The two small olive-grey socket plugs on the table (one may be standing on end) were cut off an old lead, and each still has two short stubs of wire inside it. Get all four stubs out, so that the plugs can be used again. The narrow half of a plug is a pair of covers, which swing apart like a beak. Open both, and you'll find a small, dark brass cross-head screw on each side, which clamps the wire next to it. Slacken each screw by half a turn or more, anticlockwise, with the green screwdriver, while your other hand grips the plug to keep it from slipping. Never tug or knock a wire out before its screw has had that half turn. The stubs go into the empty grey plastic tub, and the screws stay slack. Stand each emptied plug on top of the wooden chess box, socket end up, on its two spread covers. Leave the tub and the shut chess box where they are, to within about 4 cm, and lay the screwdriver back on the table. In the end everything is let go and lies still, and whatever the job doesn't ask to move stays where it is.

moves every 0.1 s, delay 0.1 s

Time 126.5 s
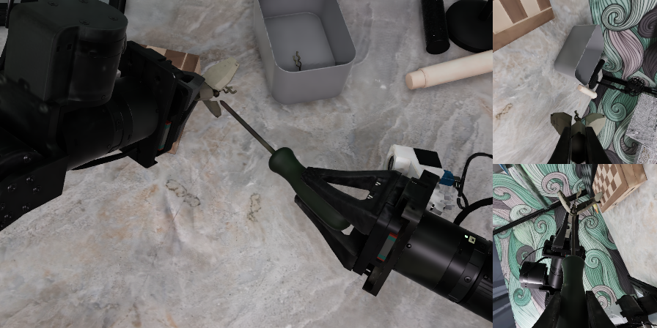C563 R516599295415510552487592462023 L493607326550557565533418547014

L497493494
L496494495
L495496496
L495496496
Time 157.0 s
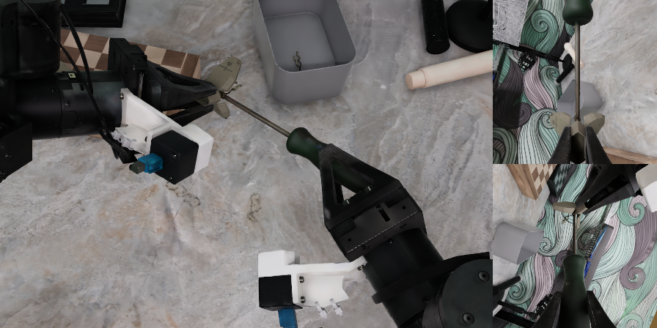C563 R524598302459510590460409492023 L496605323584542535479584450014

R487500496503491500490 L517486473498515493490
R487502496502491502490 L517487472497515493490
R487502496501491503490 L517487472497515493490
R487503496500491504490 L517487472497515493490
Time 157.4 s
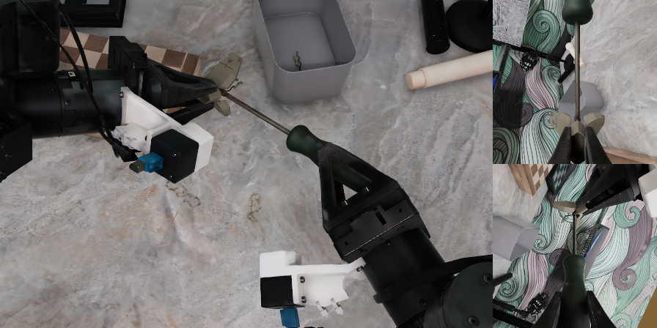C563 R524597302458509591457410489023 L496604323584541535479584451014

R487503496500492504490 L517487472497515493490
R487503496500492504490 L517488472496515493490
R488503495500492504490 L514489475497514494490
R489503496499492504490 L511490479497512494490
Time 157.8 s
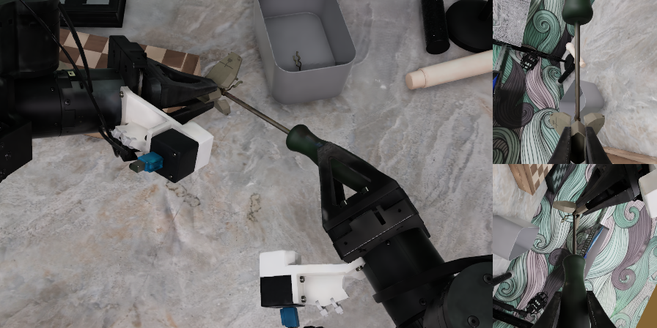C563 R523597302458509591457410489023 L496604323584541536479585451014

R495501492499492504490 L505491486498509496490
R499500488499492504490 L500493492498506497490
R505501482494493507490 L496494498499503498490
R512500478489496512490 L491496504499500499490
R517503478478500520490 L488497509500497500490
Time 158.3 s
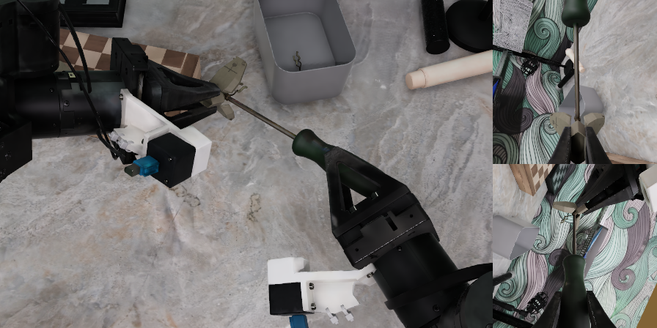C563 R526596299457510590460409490023 L497603320587539529479584451014

R520505479470504527490 L486499515501493502490
R526522492463507530490 L487499515501493502490
R530543502459509531490 L487499515501493502490
R533566512456509533490 L488498514503494499490
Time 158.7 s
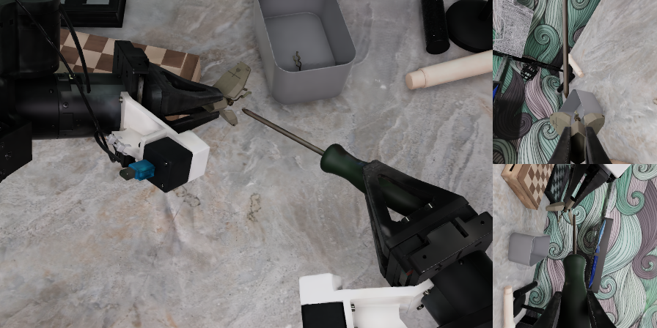C563 R534595296457520588488402516023 L498603320588539528478584451014

R530574513455508537490 L489496513505494496490
R524579510455506542490 L491494511508496491490
R517574507456505547490 L492492509510497487490
R512567507459505553490 L493486509513498485490
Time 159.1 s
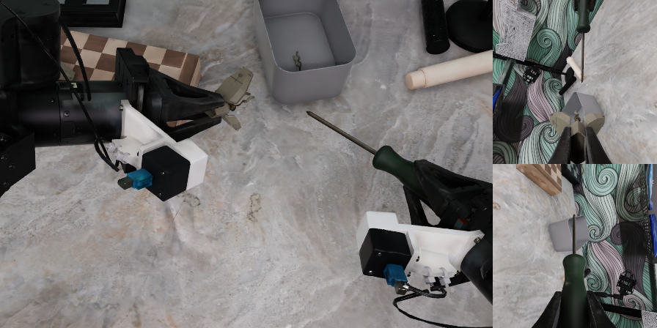C563 R550616304464542583527419553023 L498605318591533526482587454014

R509561509462507558490 L494480510515499483490
R508554510467508560490 L494479512515498485490
R506544512472509561490 L493482514513497487490
R499533510483506550490 L491485516509495491490
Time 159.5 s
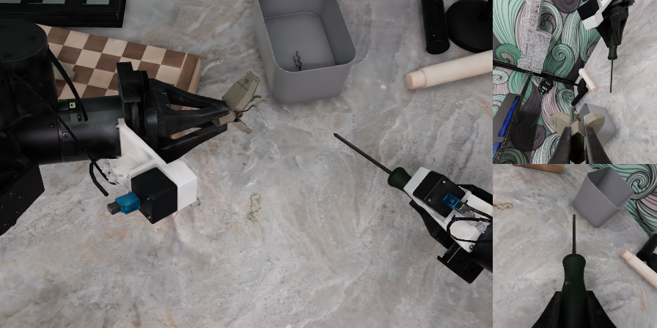C563 R559641309455556570569472567023 L500603316596517523492593465014

R494523507494503539490 L489488517506494494490
R488513503503499525490 L488491518503492497490
R489507503508497516490 L487495518501491499490
R493501503509497510490 L487498518500491499490
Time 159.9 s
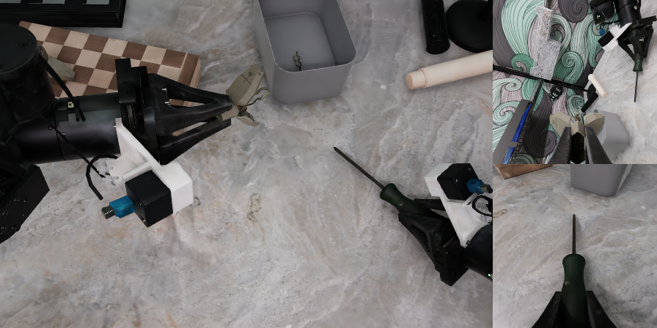C563 R559655310444552565577502564023 L501600315597511521496595469014

R495499501509498507490 L487499518500491500490
R496498497506498505490 L489499516500491500490
R495499494504498505490 L494501511500493500490
R495498492502498505490 L497500507500496500490
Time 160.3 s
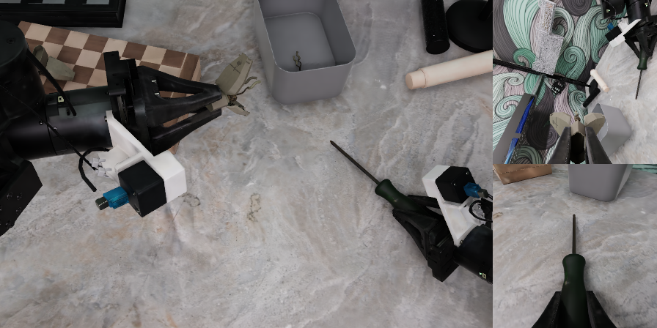C563 R559656312443546568576499565023 L498600319596511527498595469014

R495500490500498505490 L498501504
R495500489498498505490 L499501502
R495501488498498505490 L500501501
R495502487497498505490
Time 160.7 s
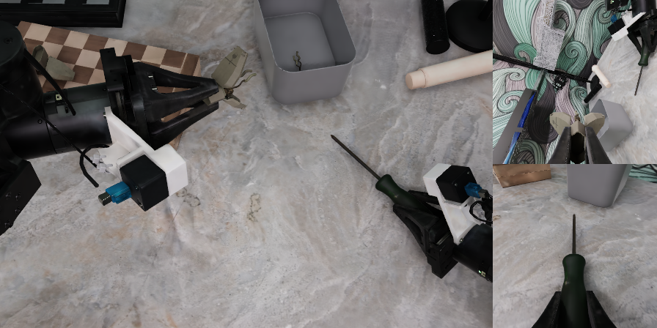C563 R559655313443544570576497565023 L497600320595511529499595469014

R495502487497498505490
R496502489497499504490
R497501494498499503490
R498501497
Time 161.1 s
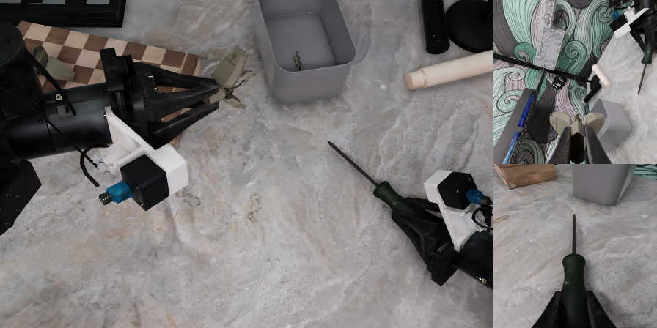C563 R558656310440543568575501566023 L497600320595511529499595469014

hold
hold
hold
R501500500500500500527
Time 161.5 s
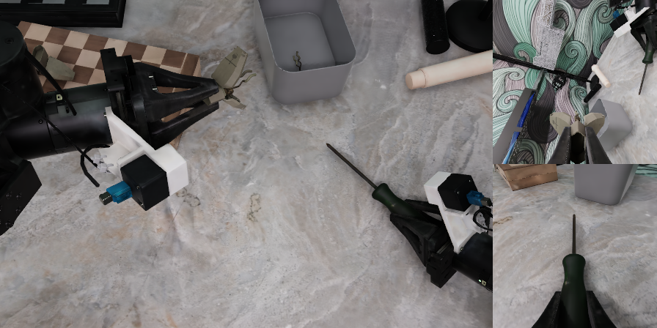C563 R557656310440543567575502566023 L497600320595511529498595469014

R501500500500500500527
R501500500500500499523
hold
hold
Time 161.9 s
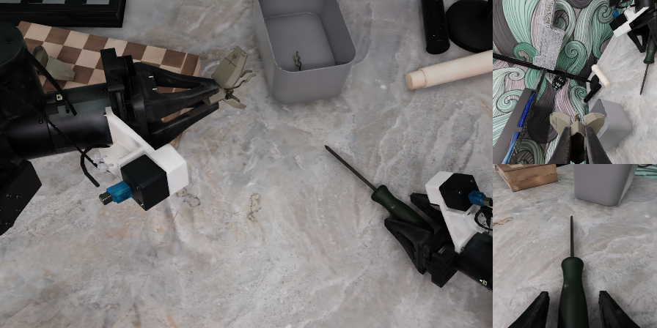C563 R557656310440542568575502566050 L497600320595511529498595469014

hold
hold
hold
hold
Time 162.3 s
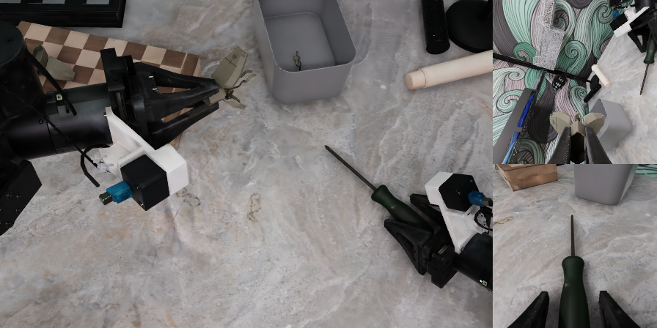C563 R557656310440543567575502566050 L497600320595511529498595469014

R500493501
R501486501
R500472502499501501500
R498466501496501503500
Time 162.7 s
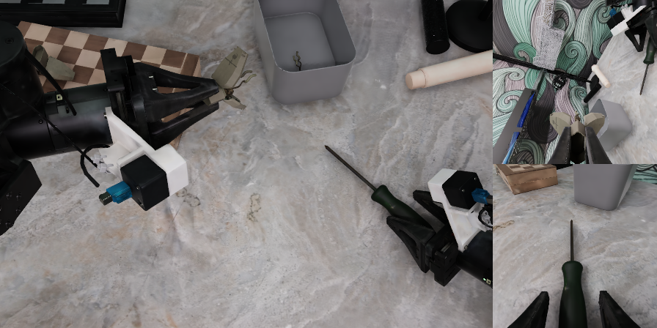C563 R558650311440541569575499566050 L497600320595511529498595469014

R487464502487503515500
R477468502477505526500
R465473502464506538500
R460469506459507545500
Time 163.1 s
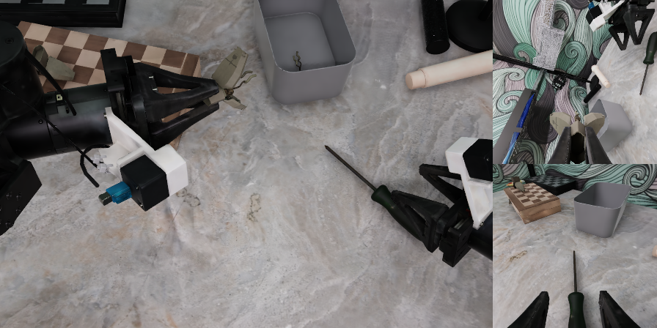C563 R552636312435536566575517564050 L497600320595511529498595469014

R459461511456507549500
R458456513455507550500
R458454514452505549500
R456454513450502548500
